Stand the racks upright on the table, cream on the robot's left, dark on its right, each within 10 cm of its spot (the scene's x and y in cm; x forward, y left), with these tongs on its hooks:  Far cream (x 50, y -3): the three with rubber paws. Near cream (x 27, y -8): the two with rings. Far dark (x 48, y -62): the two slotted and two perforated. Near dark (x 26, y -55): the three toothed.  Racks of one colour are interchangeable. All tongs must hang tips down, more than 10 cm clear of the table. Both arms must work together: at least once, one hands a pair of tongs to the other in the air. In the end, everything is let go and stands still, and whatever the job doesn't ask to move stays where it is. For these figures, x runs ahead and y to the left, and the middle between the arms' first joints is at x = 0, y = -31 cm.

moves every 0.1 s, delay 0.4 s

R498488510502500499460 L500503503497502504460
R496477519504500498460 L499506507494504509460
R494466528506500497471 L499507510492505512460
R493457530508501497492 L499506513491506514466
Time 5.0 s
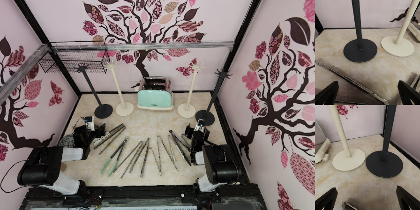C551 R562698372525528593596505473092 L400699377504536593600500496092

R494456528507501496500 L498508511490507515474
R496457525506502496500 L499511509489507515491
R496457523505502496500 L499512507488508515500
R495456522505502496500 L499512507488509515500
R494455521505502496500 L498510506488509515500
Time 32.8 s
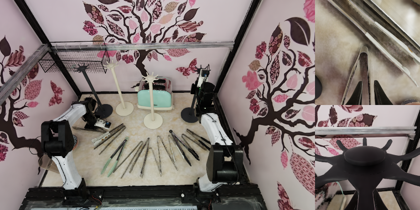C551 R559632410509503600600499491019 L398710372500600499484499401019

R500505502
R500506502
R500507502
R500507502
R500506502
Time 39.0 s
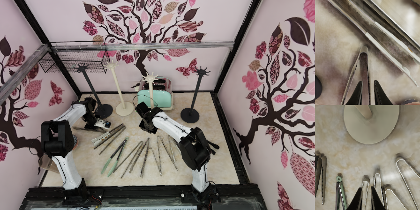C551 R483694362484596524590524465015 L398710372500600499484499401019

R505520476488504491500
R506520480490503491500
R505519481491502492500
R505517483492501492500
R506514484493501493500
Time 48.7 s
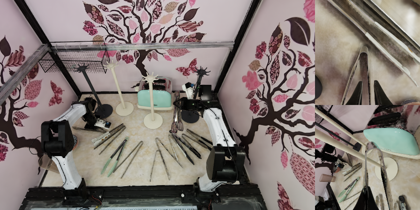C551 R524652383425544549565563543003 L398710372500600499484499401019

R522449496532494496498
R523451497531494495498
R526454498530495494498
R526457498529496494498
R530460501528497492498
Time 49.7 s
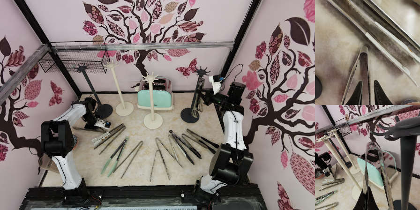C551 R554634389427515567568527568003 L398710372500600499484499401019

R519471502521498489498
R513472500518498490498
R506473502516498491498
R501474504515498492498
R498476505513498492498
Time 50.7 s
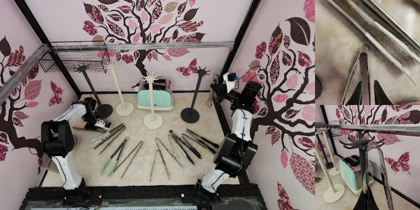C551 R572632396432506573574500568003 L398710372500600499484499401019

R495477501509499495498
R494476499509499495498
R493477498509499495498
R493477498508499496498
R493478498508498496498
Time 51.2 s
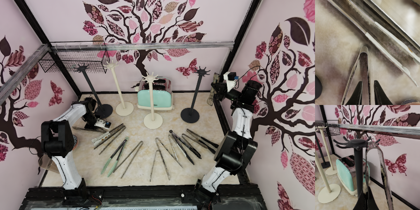C551 R574632398433505574574496567003 L398710372500600499484499401019

R494479498507499496498
R495483497506499497498
R497490497503500498498
R498494497
R498495497
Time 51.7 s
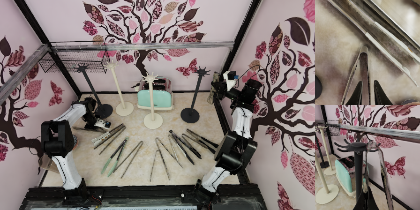C551 R573629399433503574573492567003 L398710372500600499484499401019

R498496497
R499497497
R499499498
hold
R501503501
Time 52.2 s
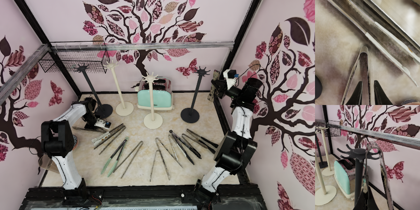C551 R573627398432502574573488567003 L398710372500600499484499401019

R501502501
hold
hold
R501502501
hold
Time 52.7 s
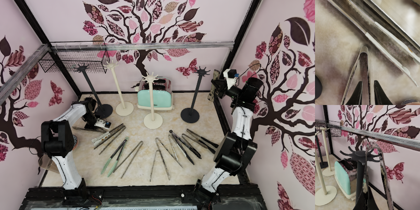C551 R572626398432502574573488567003 L398710372500600499484499401019

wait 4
R500503504500496501498
R500505507500494501498
R500506510500492500498
R499510510499491501498
R498511509498490501498
R496512507498490501498
R496511506498491501498
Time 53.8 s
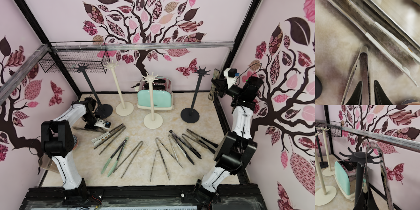C551 R572625399431502572572487568003 L398710372500600499484499401019

R496511503497493502498
R497509501497495502498
R498508501497496502498
R499507501498497501498
R499508501498497501498
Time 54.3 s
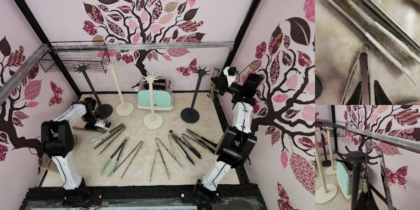C551 R573626402425502567566485574003 L398710372500600499484499401019

R499509501498498502498
R499506501
R499504500
R500503500
R500504500
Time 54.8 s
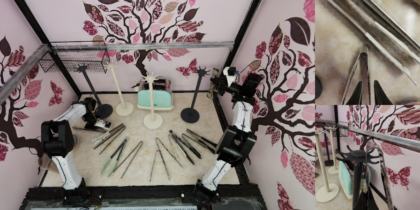C551 R572627402423502564564486576003 L398710372500600499484499401019

R501503501
R501502501
hold
hold
hold
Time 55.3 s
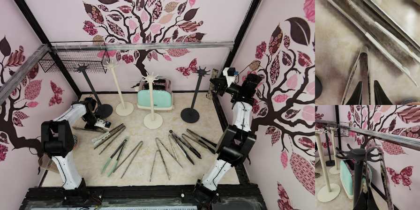C551 R572628402423501563563488577003 L398710372500600499484499401019

hold
R501499499
R500497498
R497498502
R493500507
R489502510
R487504512
R489503512
R493502510
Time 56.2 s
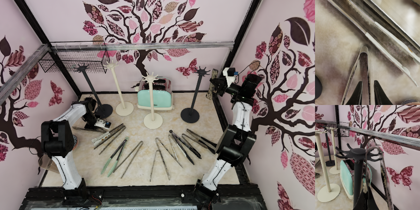C551 R572628402423501563563488577003 L398710372500600499484499401019

R495503509
R497505507
R497508505
R497510504
R497509503
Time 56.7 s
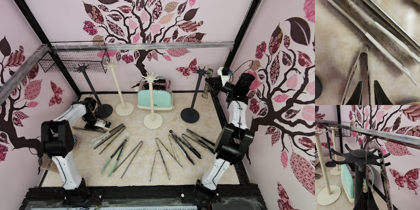C551 R566629405421501562561488578003 L398710372500600499484499401019

R497504502
R497501502
R497499502
R497499502
R497499501
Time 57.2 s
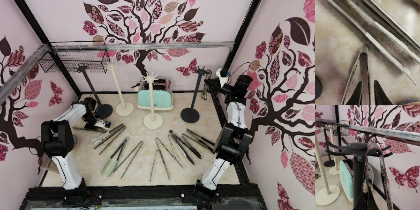C551 R566633406422502563562489577003 L398710372500600499484499401019

R497499501
R498499501
R499498501
hold
hold
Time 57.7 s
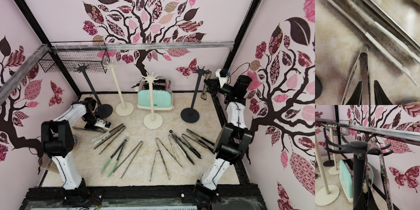C551 R566633407422501563562488577003 L398710372500600499484499401019

hold
R500499500500500499518
R500499500499500500518
R500499499499500500514
R502497499
R503496499
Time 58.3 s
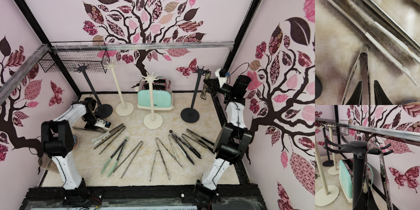C551 R565633407423501563563488577005 L398710372500600499484499401019

R503495499
R503495499
R502496499
R513498490
R523499481
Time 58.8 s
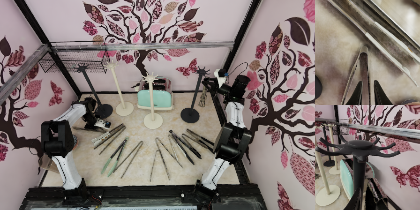C551 R564634407422502563562490578020 L398710372500600499484499401019

R531500474498504500500
R531499470496507501500
R517502470492511501500
R506504474489514501500
R499513477485517499500
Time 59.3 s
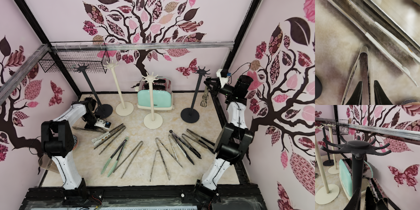C551 R569633406423502564564489576020 L398710372500600499484499401019

R498522478481518499500
R494535478478518497500
R491544477476516496500
R485550477475513493500
R481551477475510491500
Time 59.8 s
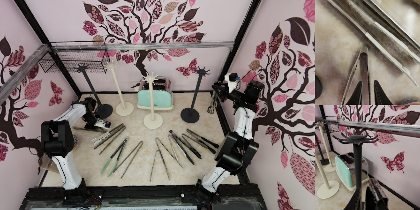C551 R576633396435509576576495565020 L398710372500600499484499401019

R485542481480507492500
R484543480481504491500
R484544479481503490500
R483539481484501491500
R482540479483500490500
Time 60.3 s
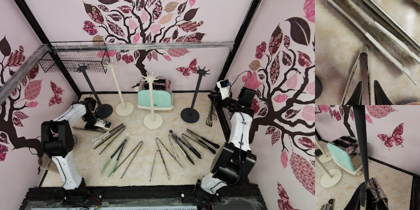C551 R571645388451534580586505551020 L398710372500600499484499401019

R483543477482499489500
R485540479483499491500
R485543477482498490500
R486544475481497488500
R488538477484497490500
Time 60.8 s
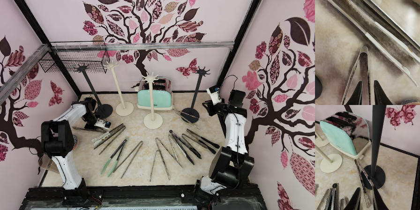C551 R565657383458555572587503548020 L398710372500600499484499401019

R488540475482497489500
R490544473480496488500
R491537477483497491500
R492542474481496490500
R493547472479496488500
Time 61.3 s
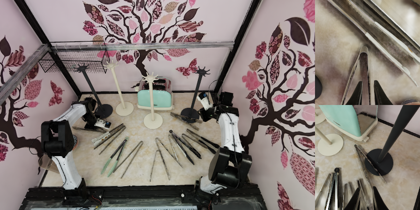C551 R560669378464572559586500551020 L398710372500600499484499401019

R491554468476493486500
R492555465474492485500
R495552463475492484500
R497548462475491484500
R498544461476491484500
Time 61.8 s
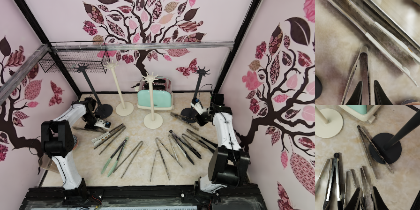C551 R556679372473586544583497556020 L398710372500600499484499401019

R500539463478491485500
R501533466481493488500
R502529470484494491500
R502526475487496493500
R501525478488497495500
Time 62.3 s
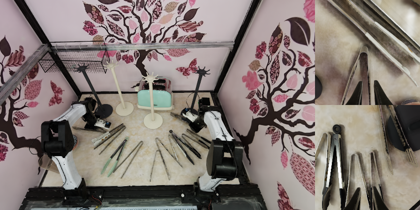C551 R553694363487597520575496566020 L398710372500600499484499401019

R500523480489497496500
R499522482490497497500
R499521482491497497500
R499521482491498497500
R499520483492498498500
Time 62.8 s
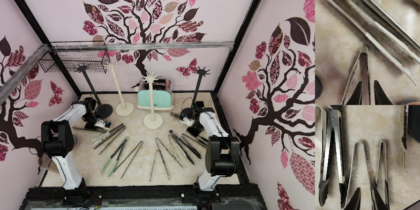C551 R553701358497600509570496571020 L398710372500600499484499401019

R499517485493498498500
R498514486493499499500
R498512487494499499500
R498512487494499500500
R498512487494499500500
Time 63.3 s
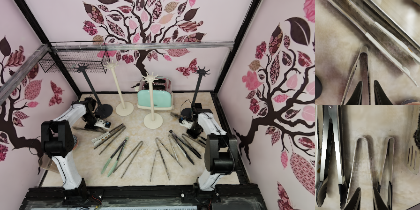C551 R554704356500600505569497573020 L398710372500600499484499401019

R498512487493499500500
R498510488494499500500
R499506492496500500500
R500502494
R500500496
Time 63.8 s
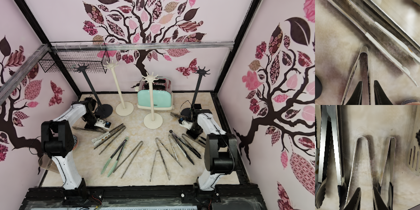C551 R554706355501600504568497573020 L398710372500600499484499401019

R500499498
R500499498
hold
hold
hold
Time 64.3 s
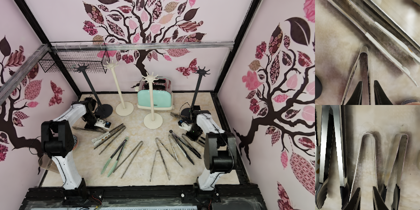C551 R553708353501600500568500574020 L398710372500600499484499401019

hold
R501502504500498500500
R503505507500496500500
R504506510500495500500
R505507512501494500500
R505504515503494500500
R505502518504494500500
R506502519504495500500
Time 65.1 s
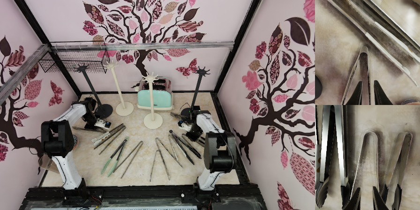C551 R553709352501600498566501575020 L398710372500600499484499401019

R506502518504496500500
R506501515504498500500
R505499512504499500500
R505498512503500500500
R505498511503500500500
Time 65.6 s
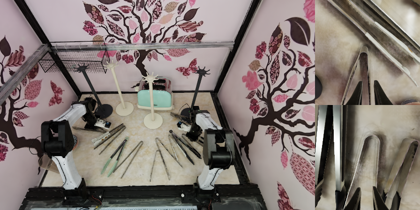C551 R553711354501600496561503579020 L398710372500600499484499401019

R504498511503500500500
R503499508
R502499505
R501500503
hold
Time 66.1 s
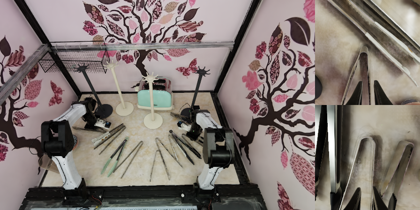C551 R554712356501600497559502580020 L398710372500600499484499401019

hold
hold
hold
R500511500
R500521500
